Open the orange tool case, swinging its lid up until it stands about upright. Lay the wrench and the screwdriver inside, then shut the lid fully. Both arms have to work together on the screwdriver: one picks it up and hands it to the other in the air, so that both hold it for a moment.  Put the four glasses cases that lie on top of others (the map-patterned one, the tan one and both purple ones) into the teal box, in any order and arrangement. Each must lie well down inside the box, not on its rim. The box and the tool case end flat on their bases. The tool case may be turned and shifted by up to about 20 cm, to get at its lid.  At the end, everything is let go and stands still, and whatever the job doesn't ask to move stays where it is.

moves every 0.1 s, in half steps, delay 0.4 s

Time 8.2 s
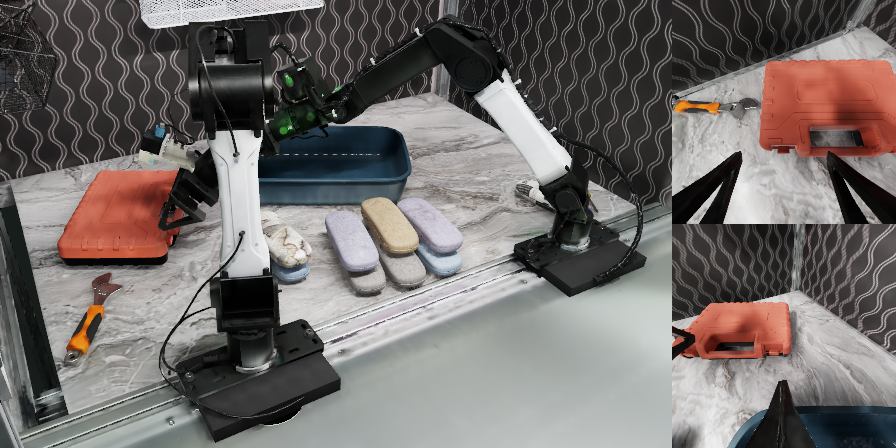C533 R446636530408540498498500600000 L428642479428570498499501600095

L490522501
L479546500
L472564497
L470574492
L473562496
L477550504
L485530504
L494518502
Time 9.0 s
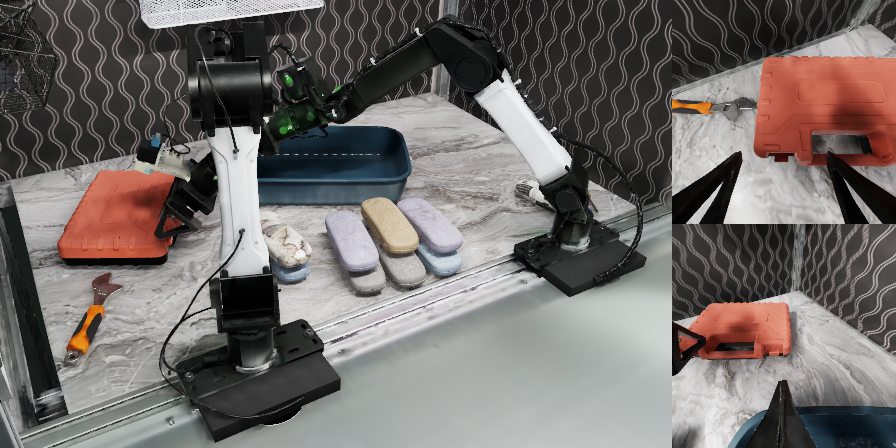C533 R446636530408540498498500600000 L425649479428570497497502600095

L502512499500504497495
L503512495497502497495
L504514492
L504514489
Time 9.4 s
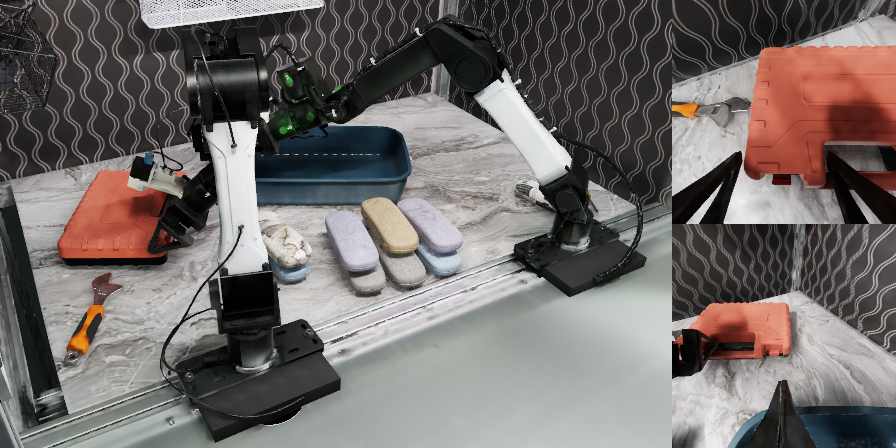C533 R446636530408540498498500600000 L422654480428569498497500600095

L504512489
L504510492
L505508493496502495460
L505508493496502495460
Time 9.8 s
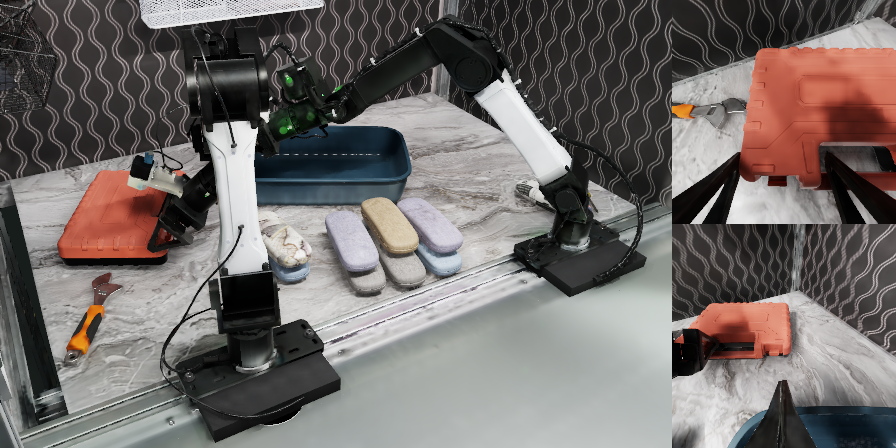C533 R446636530408540498498500600000 L422654480427569499498499600090

L505506493496502495460
L503506495496502495460
L505506496496502495460
L505506496
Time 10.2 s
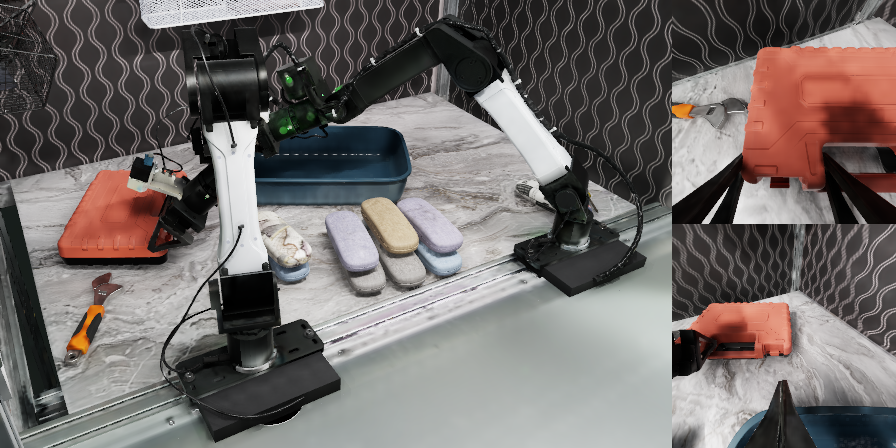C533 R446636530408540498498500600000 L421655480427568499498499600079

L505506496
L509490495498502486490
L513474494498502476490
L516458494497502466490
L520446496498500460490
L522444495497500459490
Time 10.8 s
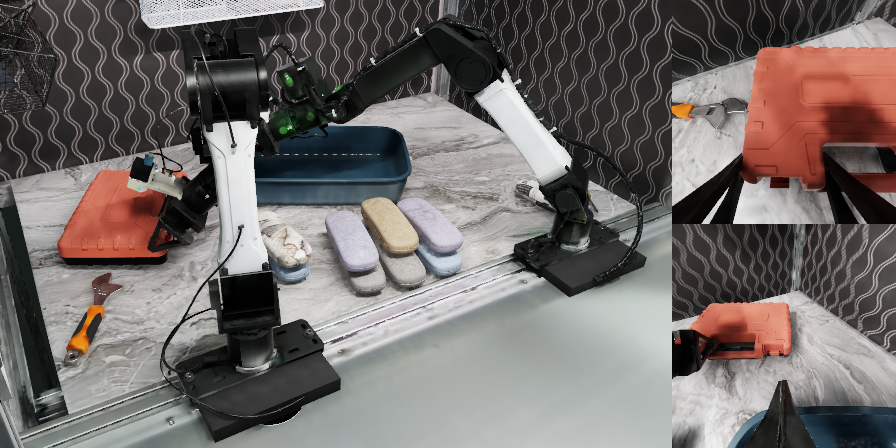C533 R446636530408540498498500600000 L421655480427569499498499600079

L525446495498502457490
L525444495498504457490
L525442492498504457490
L523444494498504457490
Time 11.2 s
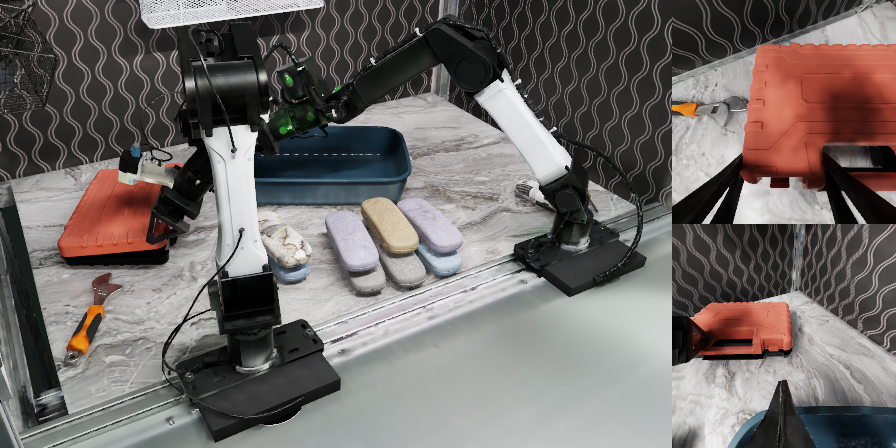C533 R446636530408540498498500600000 L422650480438578499497499600079

L523444494498506457490
L523444494498506457490
L520444496498506457490
L514448498499506459490
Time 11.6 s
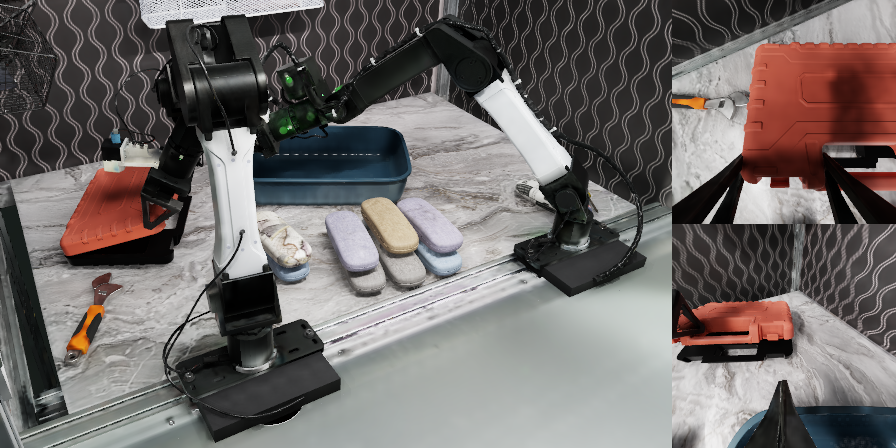C533 R446636530408540498498500600000 L421642480456590499495499600079

L510452499498506460490
L513466500498506473490
L517476499497506484490
L520486496496506493490
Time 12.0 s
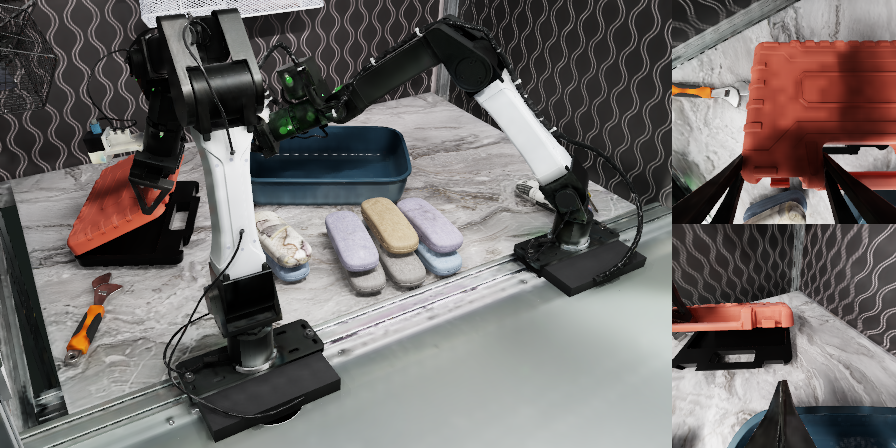C533 R446636530408540498498500600000 L422634480476597500495498600079

L519488497496504493490
L519488497496504493490
L519488497496504493490
L514490498496504495490
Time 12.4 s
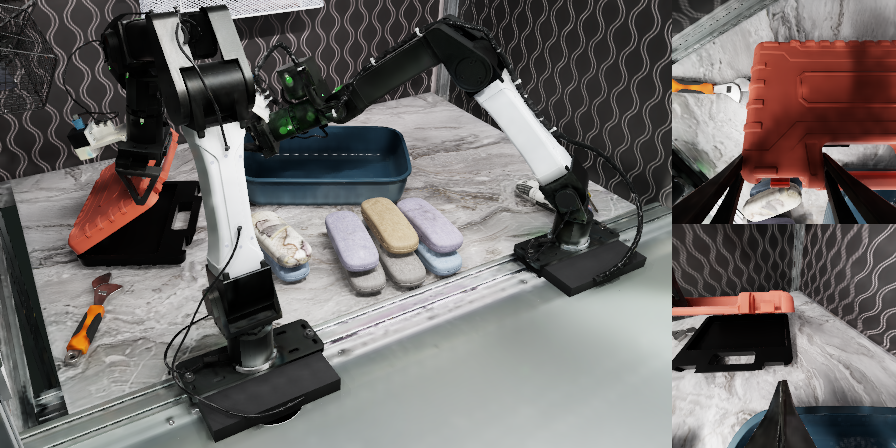C533 R446636530408540498498500600000 L420632480485599501495498600079

L509494498
L502496499
L496498498
L493498498
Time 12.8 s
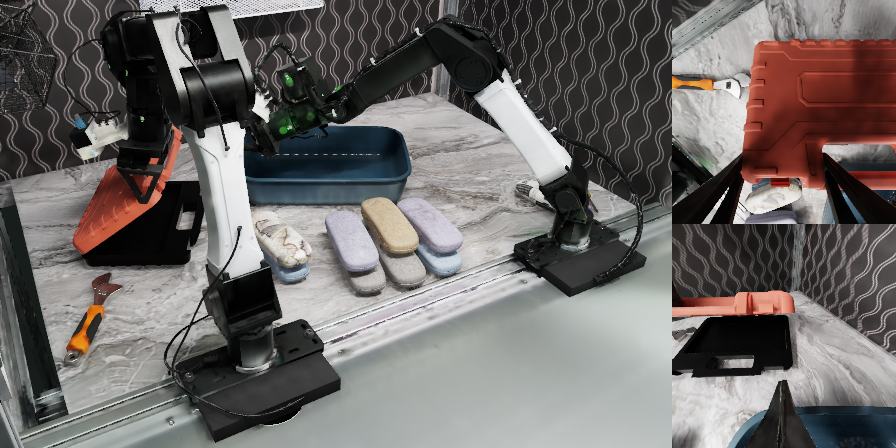C533 R446636530408540498498500600000 L422630480489599501496499600079

L492500496
L492500496
L493500498
L493500498
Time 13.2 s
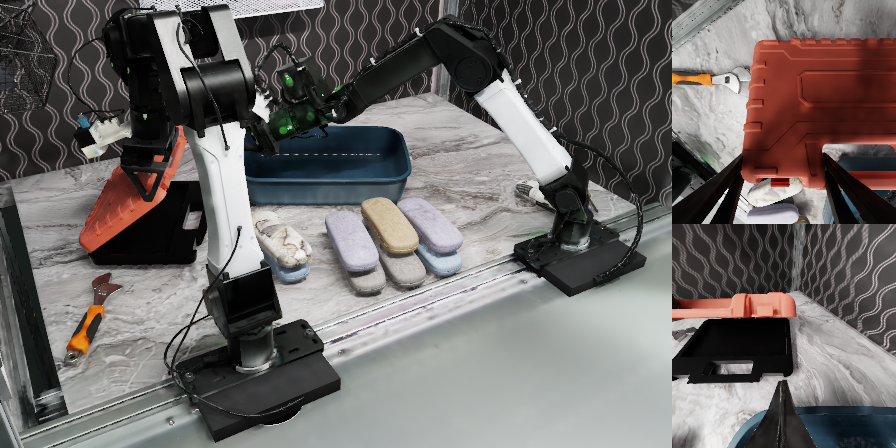C533 R446636530408540498498500600000 L424630480491600501498499600079

L493500498
L493500498
L493500498
L493500498
R487500500 L493500498
R475502498 L493500498
R451508497500494500500 L493500498
R438520492497492497500 L493500498
R431530482496488493500 L495500497
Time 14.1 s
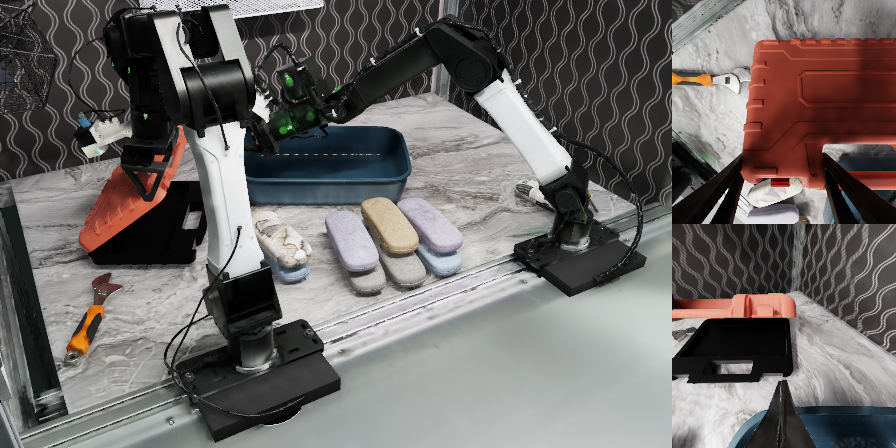C533 R446636530408539498498500600000 L424630480490600501498499600079

R434536471495486491500 L496500498
R441534466495488488500 L496500498
R446530464495490488500 L496500498
R466520469495492488500 L496498498500498503516
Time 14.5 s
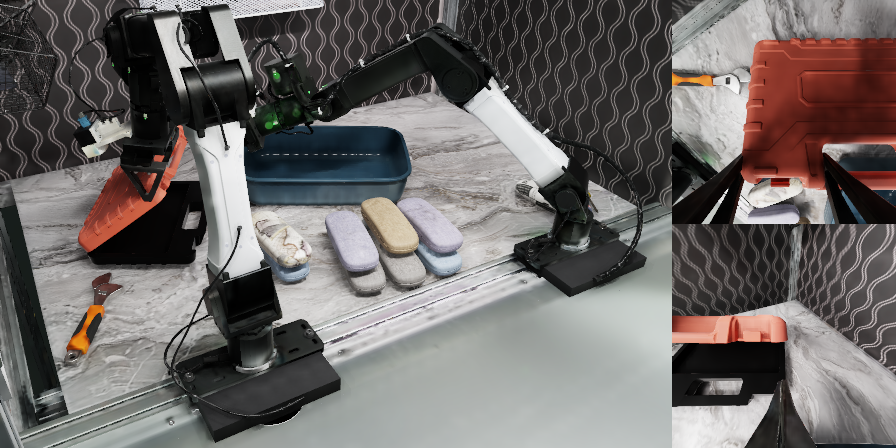C533 R437634533406535499498498600000 L424630480490599500498499600079

R485514473495494488500 L497498500500498503516
R500518479496494485500 L502488499501498510515
R503516482497496490500 L513478513507498512500
R502514483496496493500 L530464514509498524500
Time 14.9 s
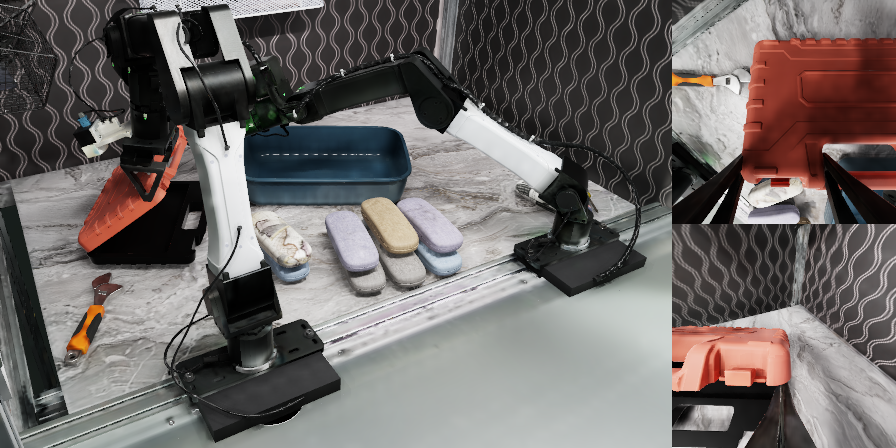C533 R426635532406534495494498600000 L424630480490599500498500600079

R502514483498496494500 L543450514511496532500
R502512483499496496500 L559458518513496541500
R500508484 L566474520514494545500
R500508484 L562502518514490545460
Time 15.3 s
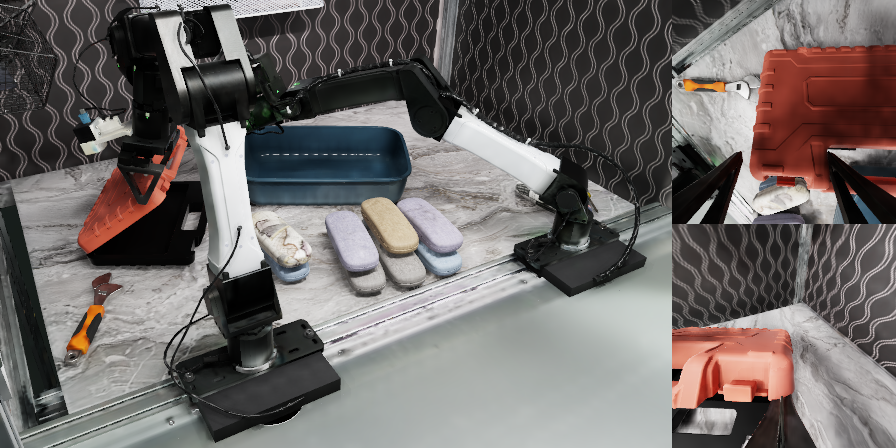C533 R425635531407537494494500600000 L423629478483598494499506600094

R498506486 L554518520516488544460
R498506486 L536526522520486546472
R498504488 L528528524524488548493
R499504493 L508536522521488547500
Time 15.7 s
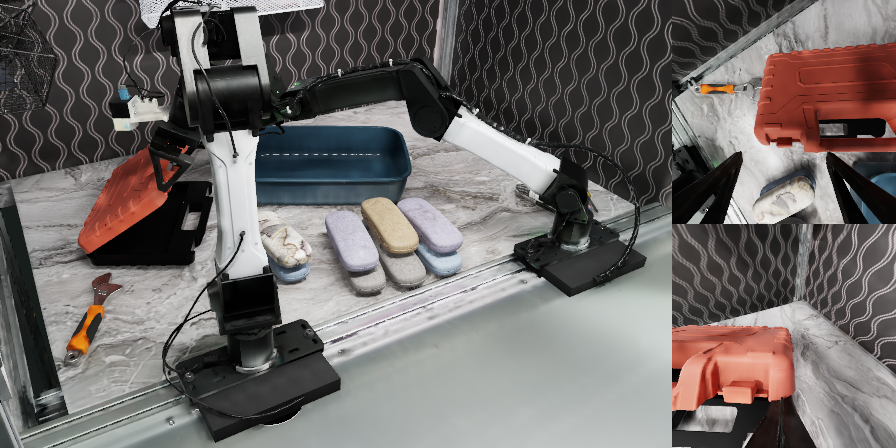C533 R425636531408539494494500600000 L435625479458590493504509600076

L491544520520490546500
L463548518519492544500
L443548516519494544500
L434508518524496529475
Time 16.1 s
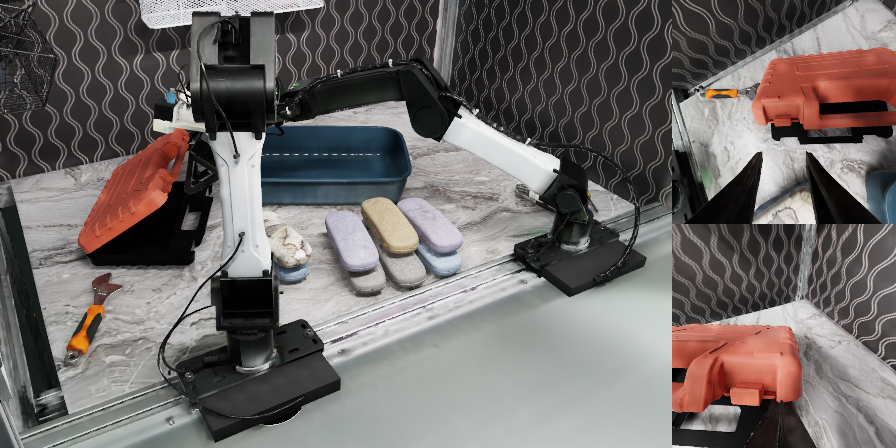C533 R425636529408540493493500600000 L441630479436576494502509600049

L434470521531500516475
L457460523529502504487
L461446522531508500500
L458442522528510500500
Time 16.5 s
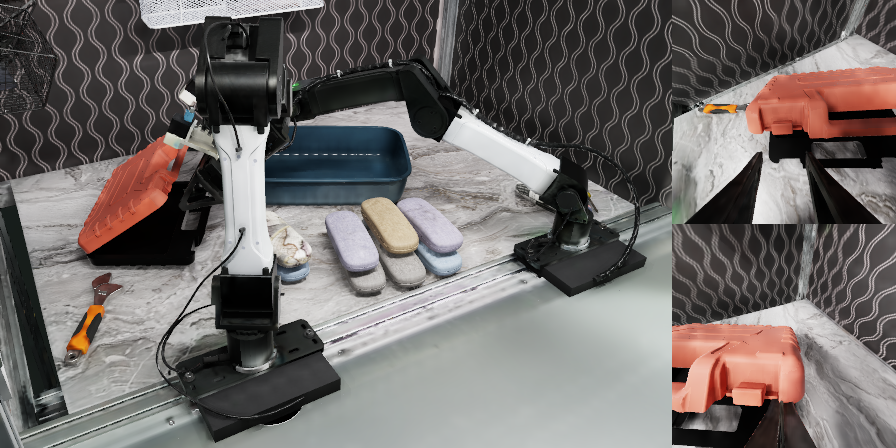C533 R425636529408539493492500600000 L434637478419559494499509600038

R531496503497504497540 L443442516530510501500
R559486503496508495540 L437440518531510503500
R568468503496510495540 L451452523528512503500
R561406501499520506540 L448458528530516501500
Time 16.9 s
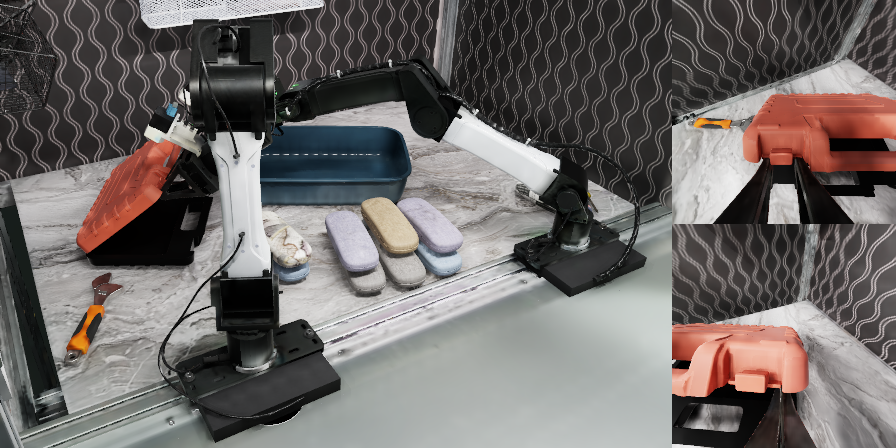C533 R425636528408539492491500600000 L427631479417556499499501600025

R561398498495532504535 L441458529533518502500
R568416485492544496516 L428458529538520502500
R562424472489550493500 L424452534542522504500
R558432467488552492500 L431456542539524504500
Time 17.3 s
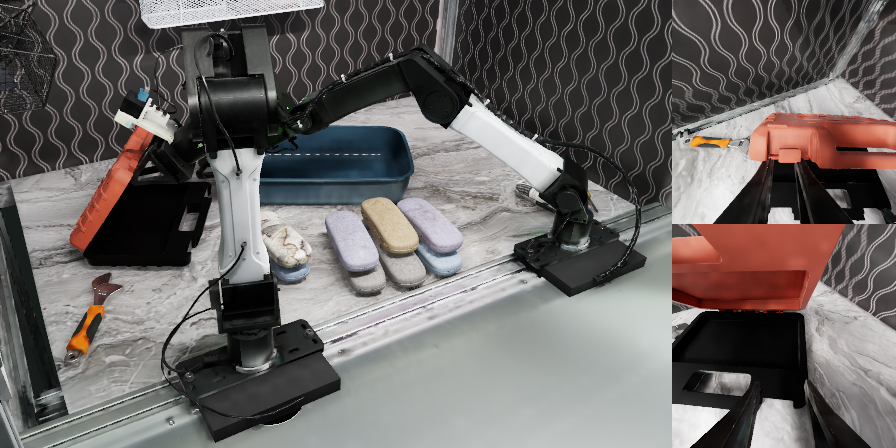C533 R435644525412547491492504600065 L416623477415553503500494600025

R559442471487554490500 L439458548537526503500
R569452479486558486500 L457462552534524503500
R577460486485560482500 L470468551531524503500
R582466483483562480500 L486472548527522504500
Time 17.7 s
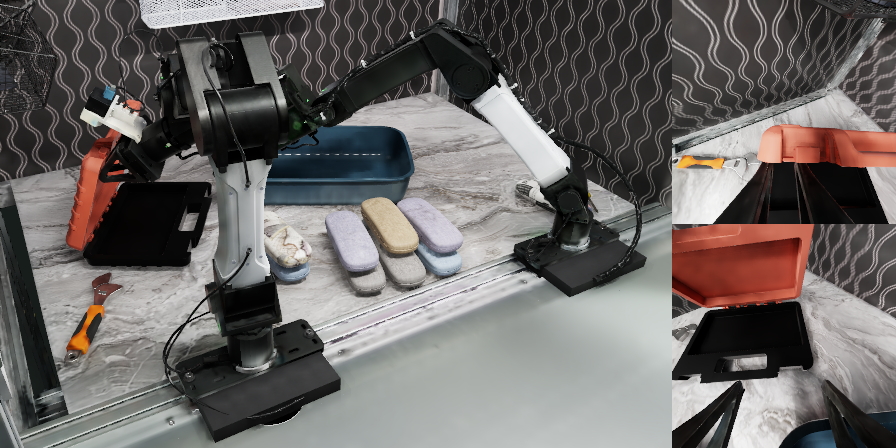C533 R446641517416554503509508599081 L404620474415552508501486599025

R587468479485562479500 L493476545525520502500
R592472476485562479500 L498478541523518502500
R594474476484564477500 L499480540523516502500
R590476483486560477500 L529480538518518500500
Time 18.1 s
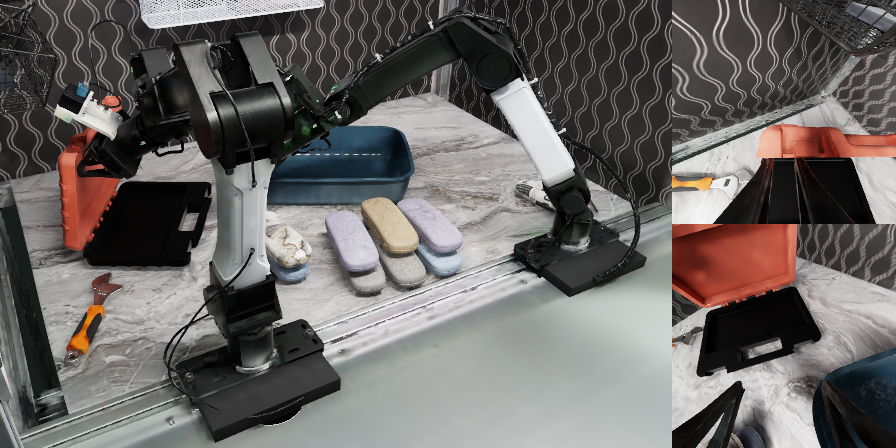C533 R454639508424562517531513594081 L398618475415551514504481598025

R584476492489554481500 L560480538516524500500
R574470498492550484500 L585480533512526498500
R556456508496540493500 L571480526512520498500
R557446499495542494500 L568486516507518496500
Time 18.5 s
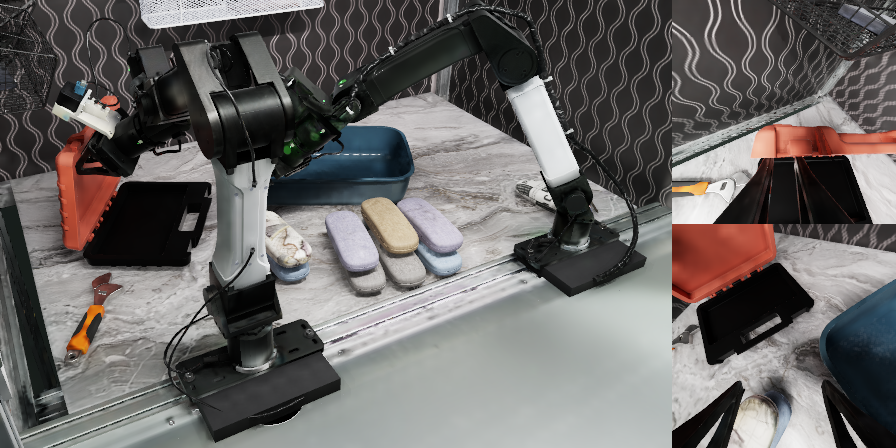C533 R465640499437573527553515583081 L398618476415551516506480598025

R563446489495546491500 L574496511503518495500
R559446490495542491500 L566498507503516495500
R565450485495544488500 L559500503502522493521
R577460486494548484500 L545508494498526491521
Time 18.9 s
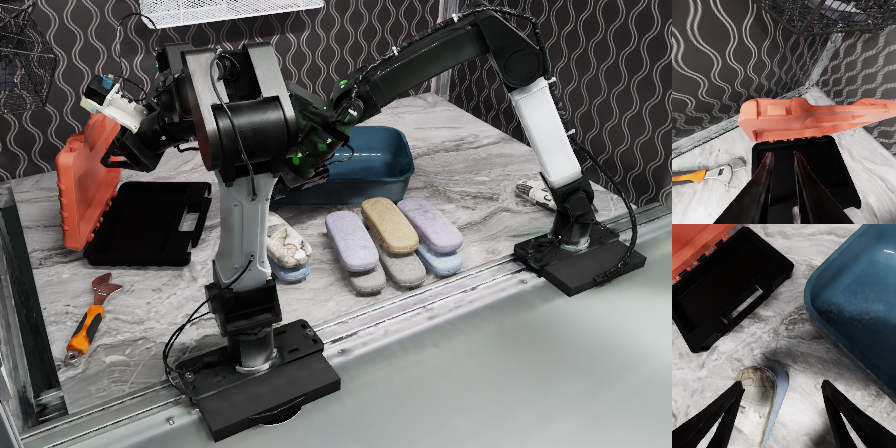C533 R473643496451581532568512573081 L409616479418551525517481597025

R590468480493554480500 L528520484491536489512
R598474473492556475500 L516528484486546486500
R605488470493556472500 L505534488483552486500
R609498471493554470500 L504534492483556486500
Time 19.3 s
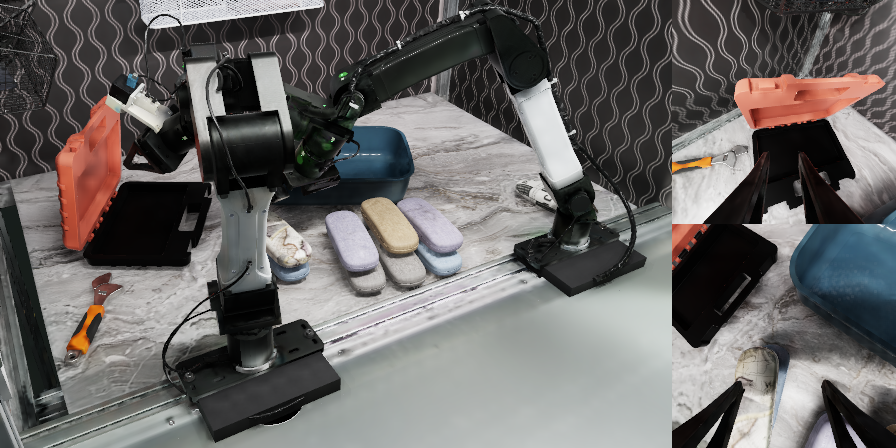C533 R478640490459585534578512562081 L418617478420553529525485596039

R591504487498542473500 L512522511491550489500
R589508485499534477500 L515514518494550490500
R587508479500530482500 L514512520495550491500
R586508478501524486500 L510510515498544491500
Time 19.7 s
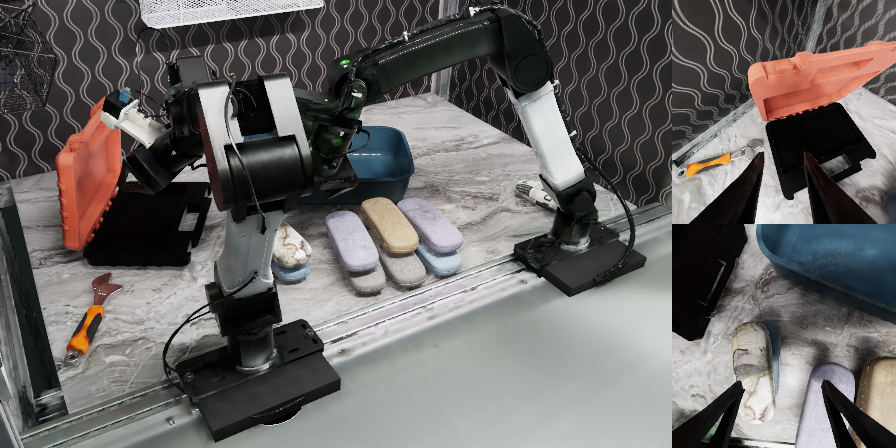C533 R489638481475591534591509541081 L417624469429563532538497592045

R571496488503518487500 L508514506495548491500
R546478506505514493500 L508516506494552490500
R528462518504512499500 L506520501491558489500
R524460522507510499500 L507524499488562489500
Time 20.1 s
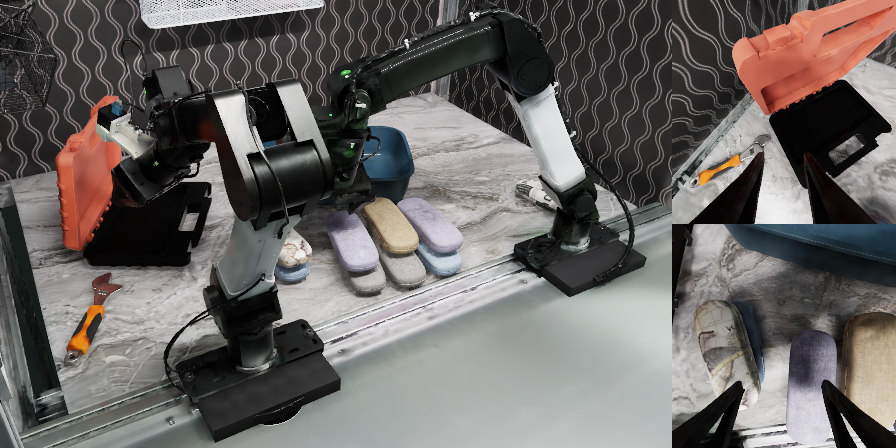C533 R497642476486593534595504530081 L417627467437569535551502586045

R524460522507508499500 L508528501488566489500
R525460524507508499500 L507532502487568487500
R521462522507506499500 L505524503489568491500
R517472520506504498500 L501516507492566491500
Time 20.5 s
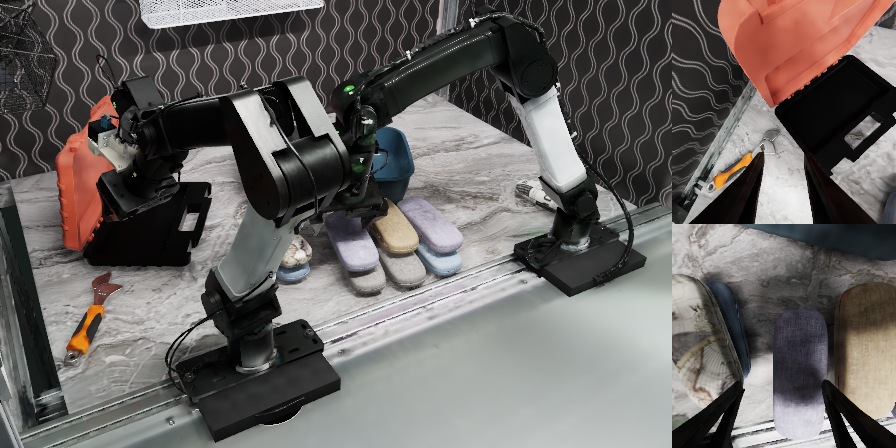C533 R501645472490594533596501527081 L415632461447577536563507577045

R510488515507502496500 L496502511496566495500
R505498509 L492500512497564497500
R501502504 L488504505496564495500
R497504503 L487512497495562494500
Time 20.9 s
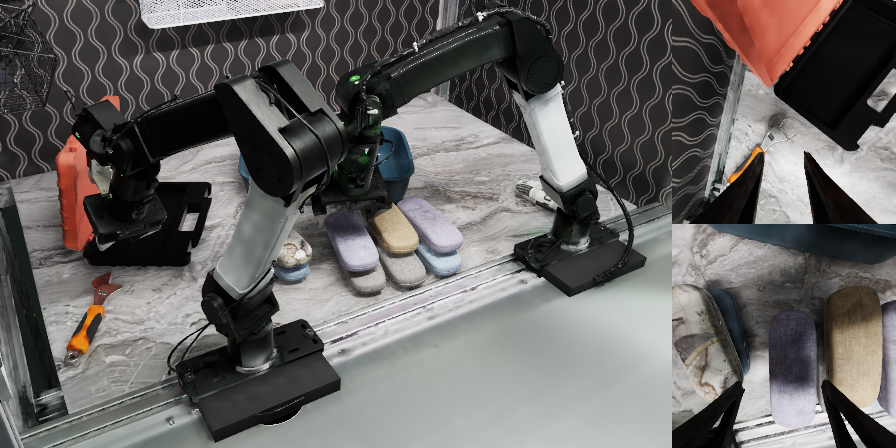C533 R503641473490594534597501524081 L414641453464587533580510559045

R496504501 L482514491496560495500
R496504498 L483514488497554497500
R497504497 L484508493502548499500
R499506498 L482502500506540501500
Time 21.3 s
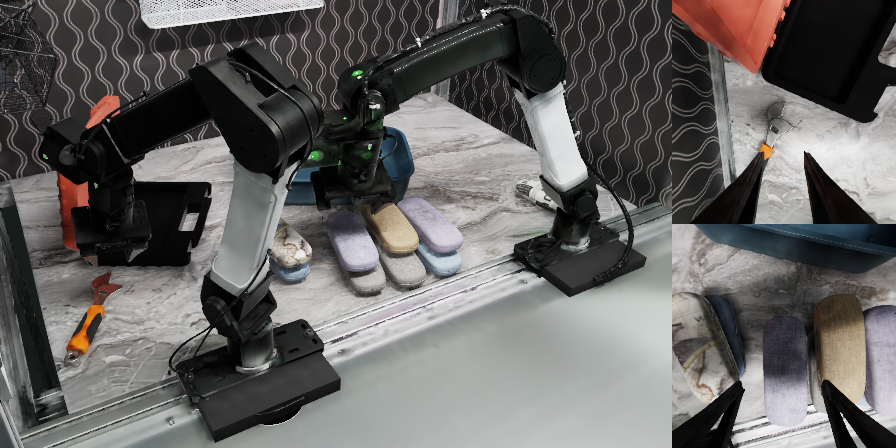C533 R504640474492593536597499524081 L413646448479593529593510537045

R499506498 L483498504510534502500
R499506498 L482496510513528503500
R499506498 L483494511513522503500
R499506498 L483492517513518503500
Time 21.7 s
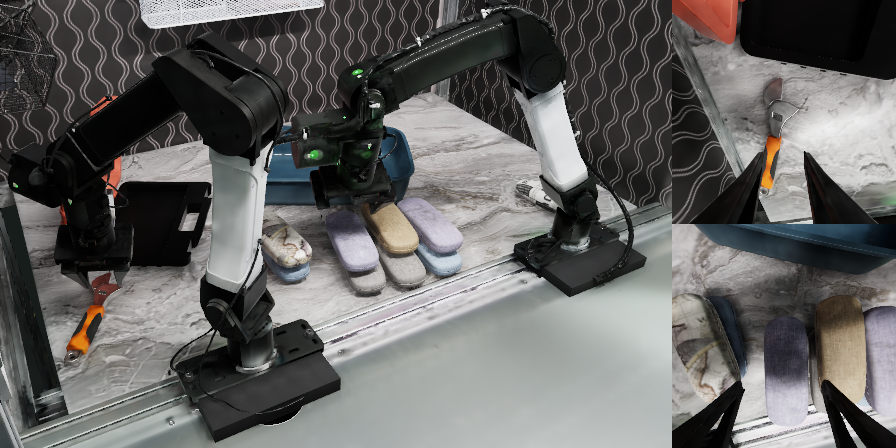C533 R504639474491593537597500524081 L411652441490597522599506515045

R499506498 L483492517513516503500
R499506498 L482492515513514503500
R499506498 L481494511513512503500
R500504500 L482492515513510503500
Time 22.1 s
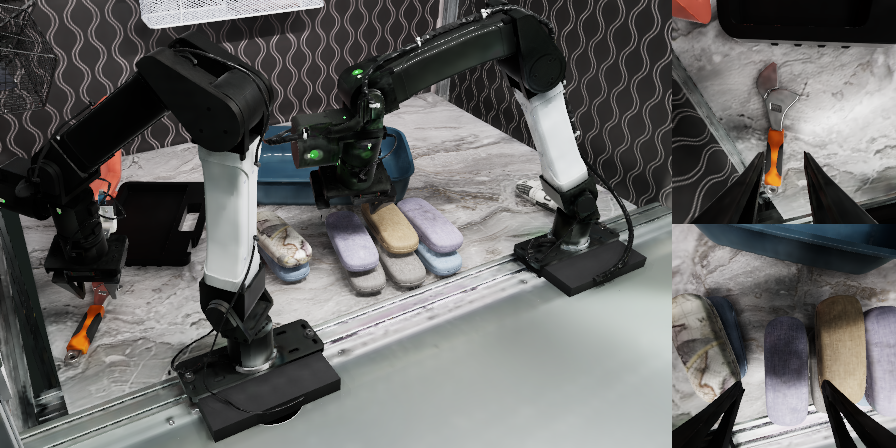C533 R504639474491593537597500524081 L410654437495598520600504503045

R499502498 L485490520515506503500
R500502500 L486488524515504503500
R500500500 L486486524517502504500
L486486527517502504500
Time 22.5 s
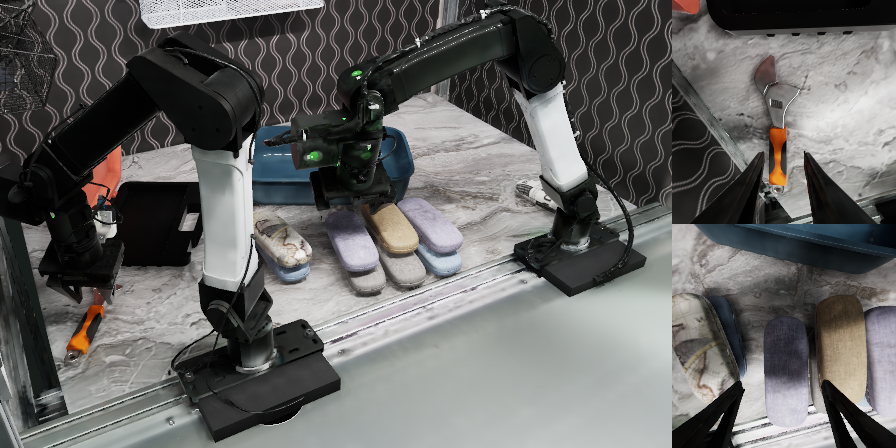C533 R504640474492593537597499524081 L409655435497598518600504498045

L486486527517502504500
L488486526515502503500
L492490522514502501500
L496494517511502501500
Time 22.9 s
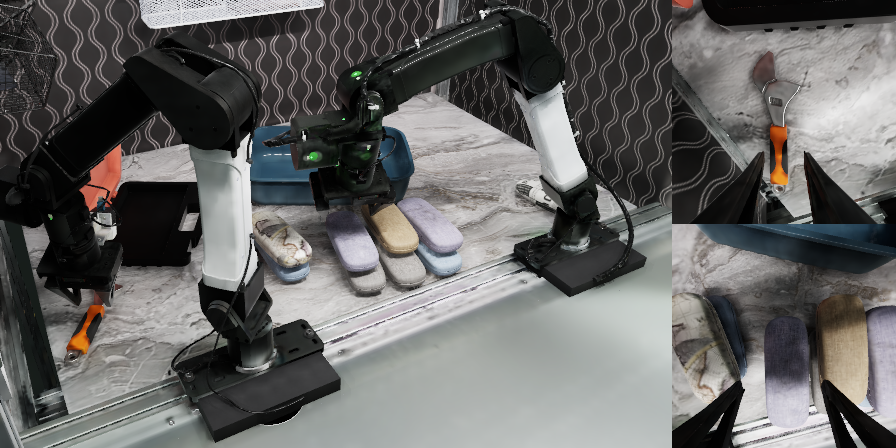C533 R504640474492593537597499524081 L409655435497598518600504497045

L499498511507500499500
L499500506
hold
hold
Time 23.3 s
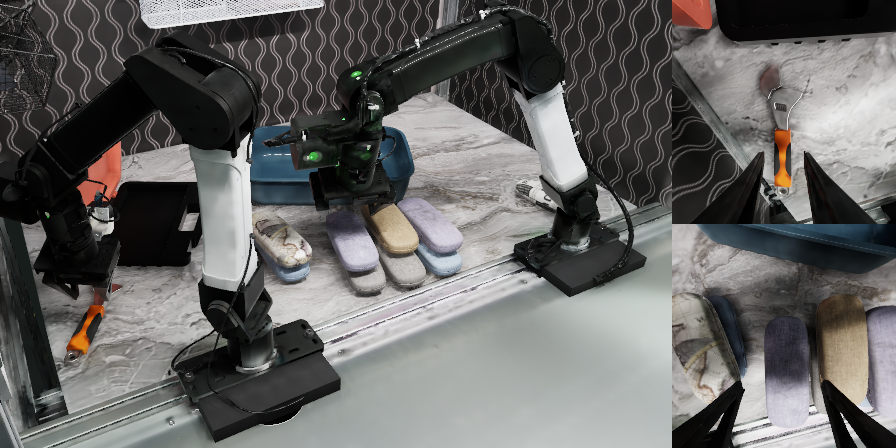C533 R504640474492593537597499524081 L407654437496597522600505496045

hold
hold
R502524499 L496508493488498502500
R503546497499498498500 L493518488477496501500
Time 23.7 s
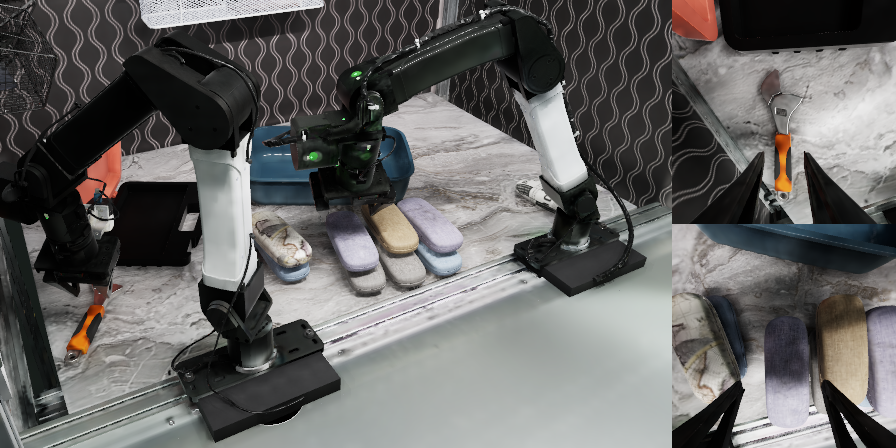C533 R504640474492593537597499524081 L407653438497597525600505496045

R505564496 L493530485476494502500
R503570495498496501500 L493538485476494502500
R499562493 L494544487484494503500
R495552494 L500552487488496502500
R491530495 L505550488490496501500
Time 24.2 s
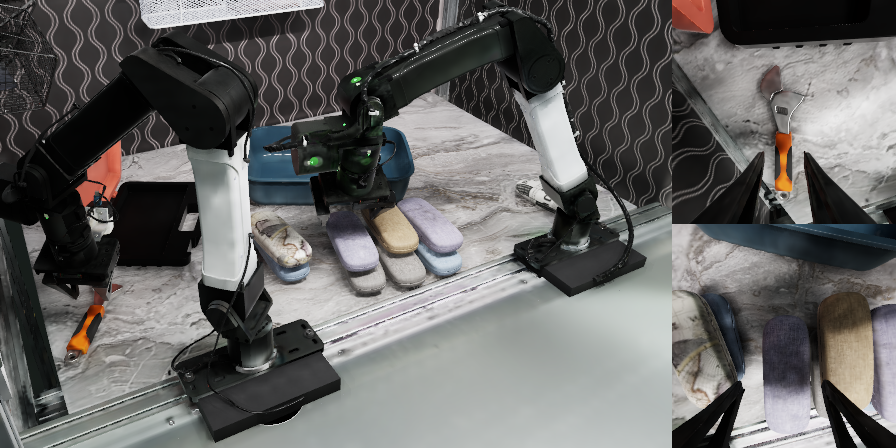C533 R505644475492593537597499524081 L407656438497598520600504496045

R492518494 L505540491493498501500
R497512497 L504524492494498502500
R503510497 L505516493
R506510498499498496493 L509512492494498499493
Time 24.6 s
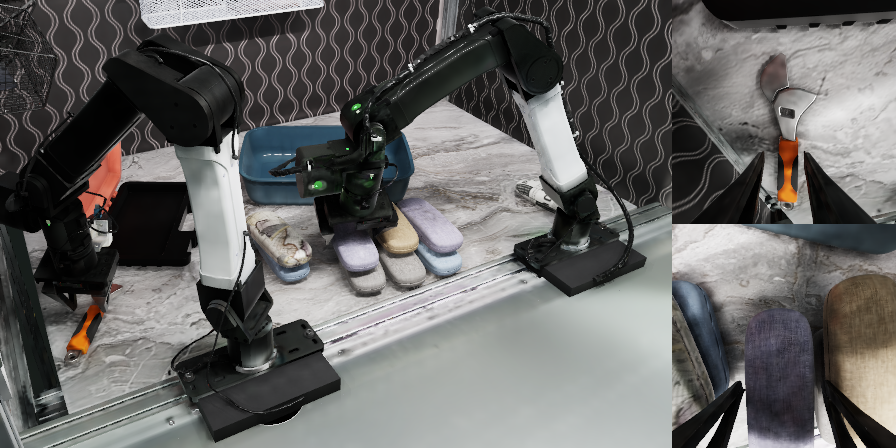C533 R505652475491593536597500524081 L406662437496599515600504498045

R507510499499498496493 L511512491493498498493
R506508498 L514512491493498498500
R506506498 L514512491493498498500
R503504497 L512510493495500497500
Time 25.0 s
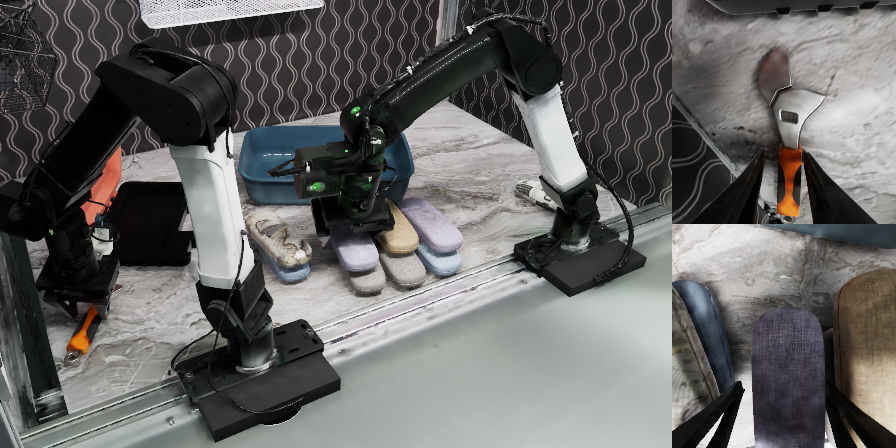C533 R504652474490593536597501524078 L405663437494599516600506498043

L508506494
R502502499502500499495 L508506494496500498495
R500500500502500499495 L509506495496500498495
L506506495
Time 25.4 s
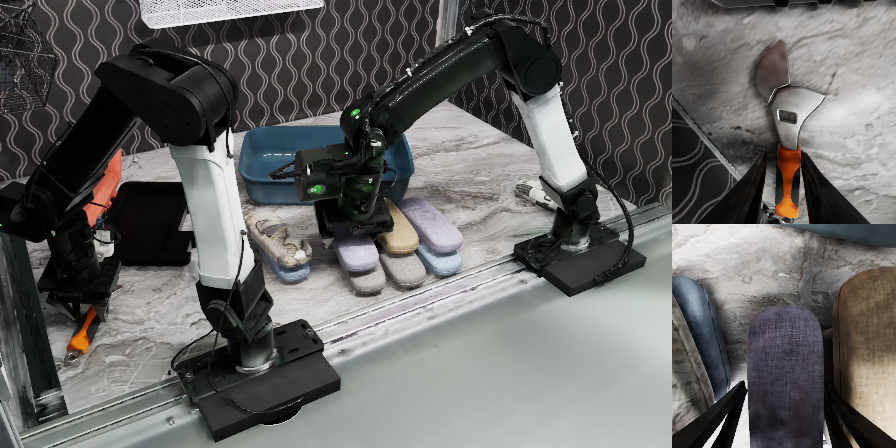C533 R505653474491593536597500525075 L405664437494599514600506498039

L503504495
R500496500 L503504495
R500496500 L503504495
R500496500500500500460 L503504495497500500466
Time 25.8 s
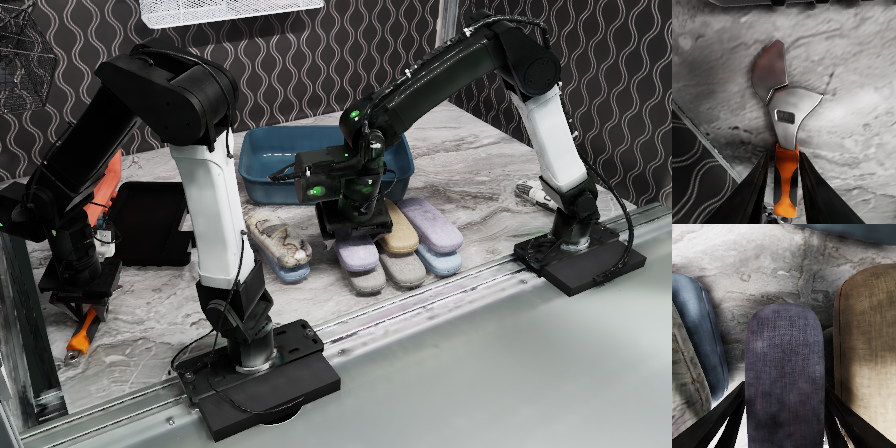C533 R505654474491593536597499525070 L406664437495599514600505499035

R499496498500500500460 L503504495497500500466
R497496500501500502460 L500504497498500501478
R497496500500500503460 L500504497497500500478
R497496500500500503460 L500504497497500500478
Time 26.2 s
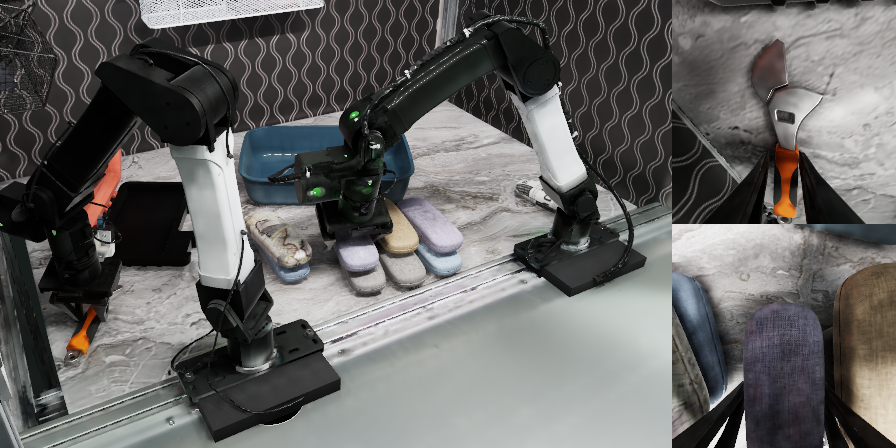C533 R505654474492593536597499525062 L406664437495599514600505499022

R497496500 L500504497
R497496500 L500504497
R497466500 L502474499
R497436500 L502444499
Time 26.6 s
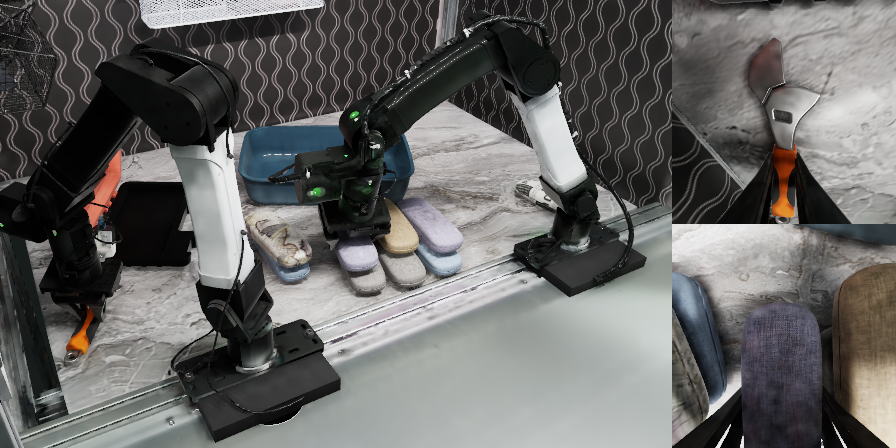C533 R505654474492593536597499525062 L406664437495599514600505499022

R498406504 L499412498
R501388507 L496384501
R510400515 L491398508505500506490
R515420521 L494428508507500505490
R518442524502500499460 L502460506
R514456523502500499460 L504472505
